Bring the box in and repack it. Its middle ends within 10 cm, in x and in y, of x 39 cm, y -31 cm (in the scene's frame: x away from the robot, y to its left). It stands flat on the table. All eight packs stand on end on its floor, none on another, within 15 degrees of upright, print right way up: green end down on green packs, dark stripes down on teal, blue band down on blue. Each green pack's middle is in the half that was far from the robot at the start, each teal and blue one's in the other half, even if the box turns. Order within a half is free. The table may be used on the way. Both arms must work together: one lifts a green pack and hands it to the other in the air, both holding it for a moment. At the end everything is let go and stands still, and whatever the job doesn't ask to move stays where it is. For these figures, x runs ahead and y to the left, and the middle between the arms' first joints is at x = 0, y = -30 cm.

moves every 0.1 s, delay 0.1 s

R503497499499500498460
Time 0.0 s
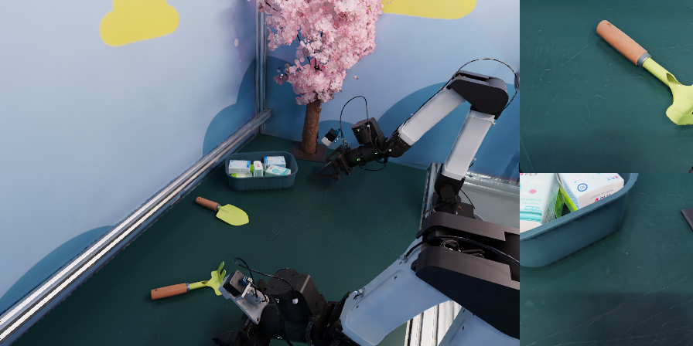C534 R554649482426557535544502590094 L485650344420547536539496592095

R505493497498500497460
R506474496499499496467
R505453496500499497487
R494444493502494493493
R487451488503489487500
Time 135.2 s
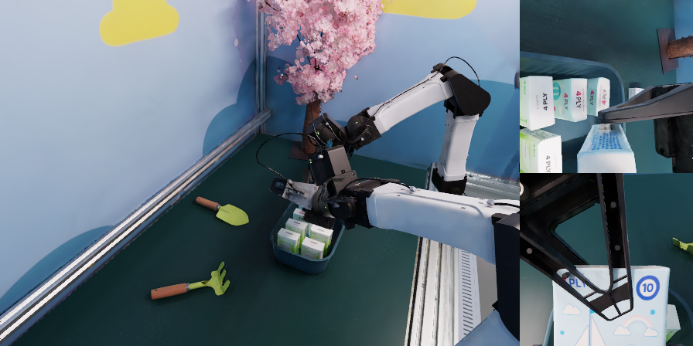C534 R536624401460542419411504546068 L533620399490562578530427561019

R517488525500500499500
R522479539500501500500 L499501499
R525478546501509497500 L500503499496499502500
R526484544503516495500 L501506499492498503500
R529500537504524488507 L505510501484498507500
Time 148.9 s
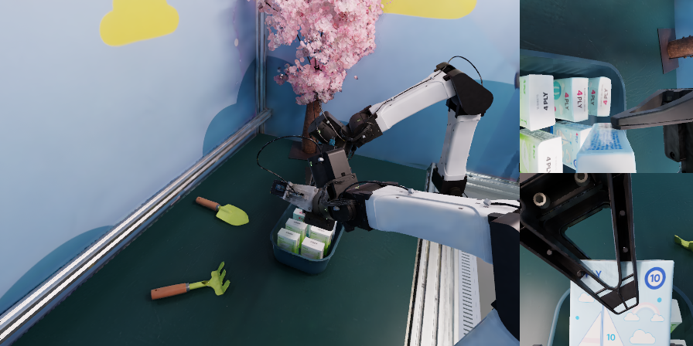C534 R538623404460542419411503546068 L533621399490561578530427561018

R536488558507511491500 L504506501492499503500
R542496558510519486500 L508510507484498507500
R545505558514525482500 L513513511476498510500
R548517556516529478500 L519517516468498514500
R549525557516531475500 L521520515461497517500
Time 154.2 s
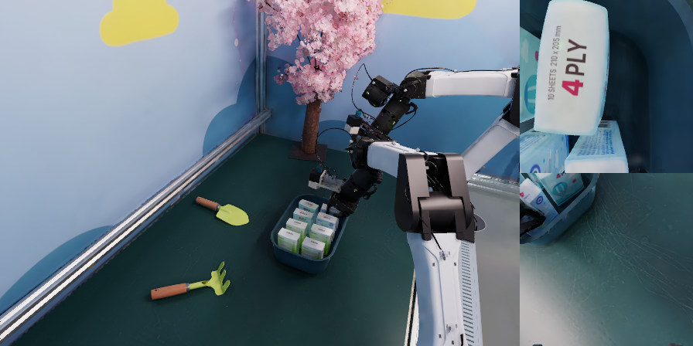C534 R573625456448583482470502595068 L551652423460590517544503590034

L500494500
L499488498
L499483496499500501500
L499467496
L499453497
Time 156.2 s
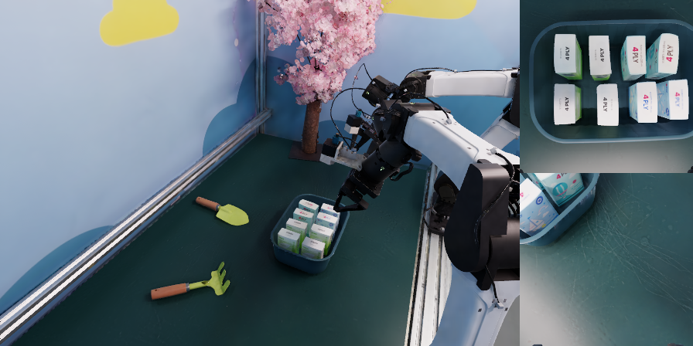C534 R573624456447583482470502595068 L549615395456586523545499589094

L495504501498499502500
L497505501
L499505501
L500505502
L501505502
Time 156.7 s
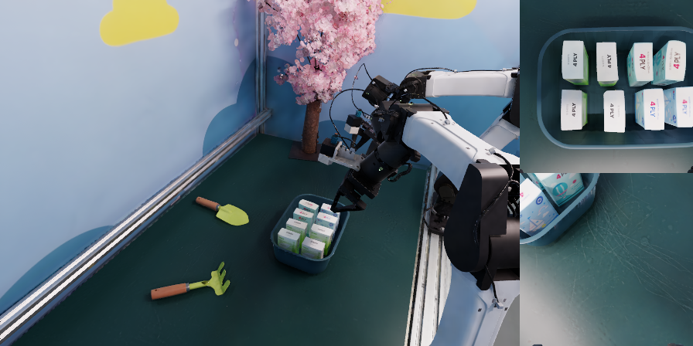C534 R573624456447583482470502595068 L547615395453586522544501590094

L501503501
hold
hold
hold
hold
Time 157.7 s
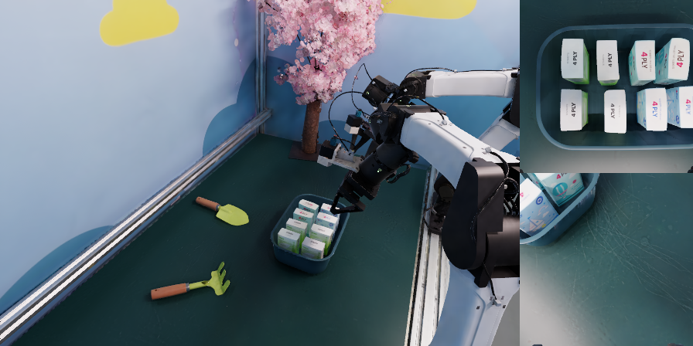C534 R573624456447583482470502595068 L547616395453586521544502590094

hold
hold
hold
hold
hold
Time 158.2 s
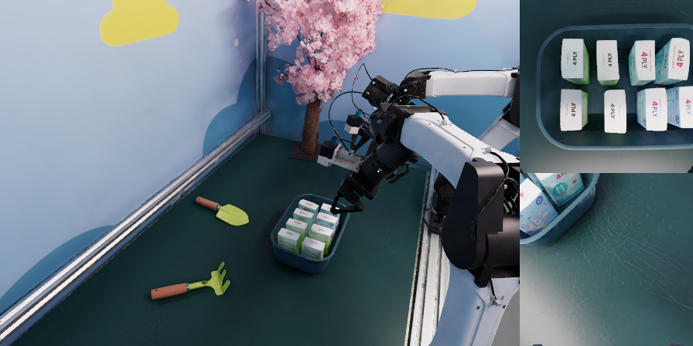C534 R573624456447583482470502595068 L547616395453586521544502590094

done
